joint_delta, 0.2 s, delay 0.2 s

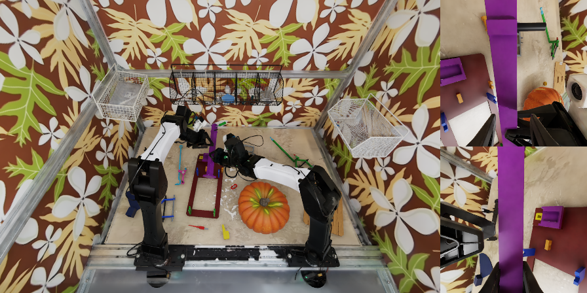R joints 45 111 80 1 -5 55, 393 101 175, 54 66 -52, 13 -68 -72, 22. L joints -10 116 109 -63 41 -7, 431 120 208, 14 -68 -72, -23 -73 64, 37. Camera -118 66 881, 63 0 -78, 0 -100 0

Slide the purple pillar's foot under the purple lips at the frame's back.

R500497500501501499478 L487507478539489472501
